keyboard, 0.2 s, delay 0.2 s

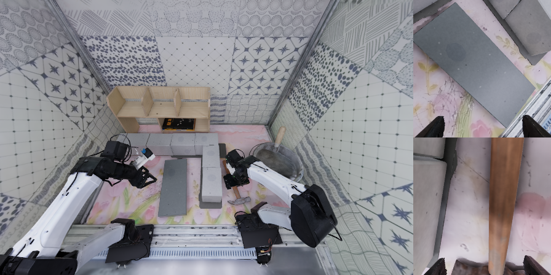R 147 736 266, -9 100 3, 96 7 27, 69. L -262 597 255, 49 84 22, 72 -25 -65, 70. Camera 804, 0 78 63, 100 0 0

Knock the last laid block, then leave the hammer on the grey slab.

R> f1 L> a25 r9 s2 i7 e3 j2
